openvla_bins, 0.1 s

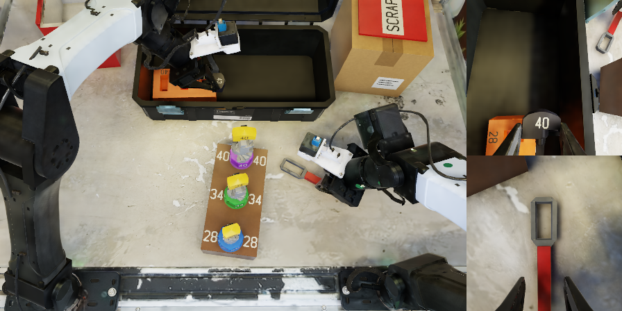R 189 48 716, -36 15 92, 49 -81 32, 36. L -41 -157 717, 60 33 72, 3 90 -44, 39. Camera 721, 2 -35 -94

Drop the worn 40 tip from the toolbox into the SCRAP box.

128 128 128 128 128 128 101 111 124 116 130 122 106 78
